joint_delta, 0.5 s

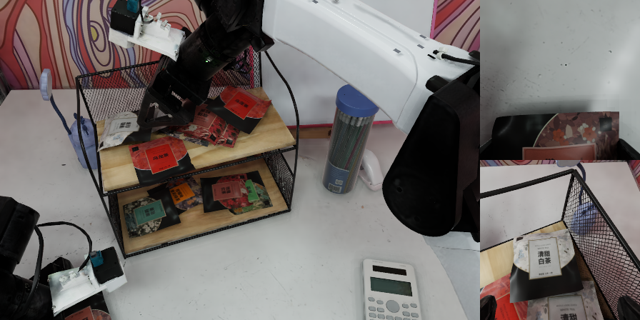R joints 39 133 140 -59 -28 -36, 400 116 231, 13 70 -70, 99 -13 6, 94. L joints -10 58 20 -38 21 52, 157 210 28, 16 -41 -90, -90 -43 3, 82. Camera -65 -5 572, 70 1 -71, -1 -100 -2

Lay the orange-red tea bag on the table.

R509544549480480479500 L512527474572520525493
